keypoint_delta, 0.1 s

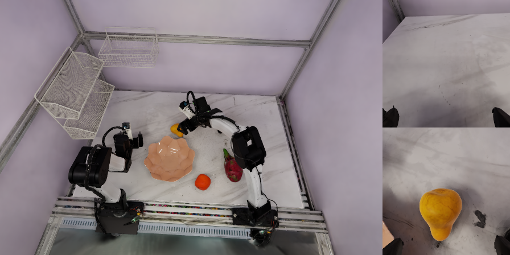R -28 882 615, -60 75 29, 62 20 76, 93. L -320 906 569, -10 40 91, 99 9 7, 93. Camera 975, 1 83 56, 100 -1 0

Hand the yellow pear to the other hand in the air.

R497501498500500492495503495
